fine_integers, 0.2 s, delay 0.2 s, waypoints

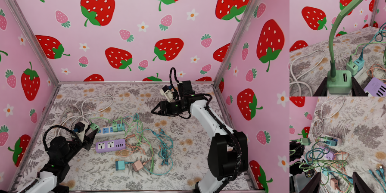R 357 -120 196, 20 75 -63, 36 -65 -67, 55. L 285 198 158, 86 -47 -18, -49 -86 -9, 39. Camera -126 -54 887, 65 0 -76, -1 -100 0
35682,-11965,19620,-22590,-3160,-4222,5531,28489,19788,15808,21296,-6518,18242,3913

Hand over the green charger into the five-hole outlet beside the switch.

33314,-12764,18523,-23342,-5993,-4745,5604,27173,22073,12343,21989,-4857,18021,0
